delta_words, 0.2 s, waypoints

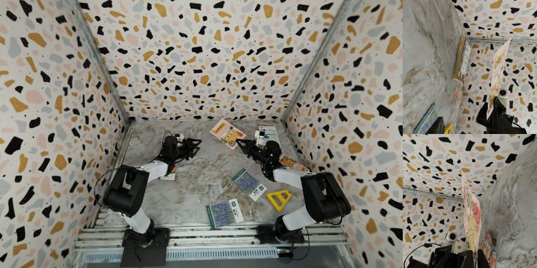R 207 692 538, -67 11 73, 28 95 11, 5. L -3 717 528, 77 25 58, 18 -97 17, 49. Camera 902, 1 76 64, 100 -2 0

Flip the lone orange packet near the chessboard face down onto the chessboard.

R right 38 down 17 away 4 tipaway 16 cw 2 tipright 21 close 5 L right 1 down 32 near 81 tipnear 1 cw 13 tipleft 2 open 1
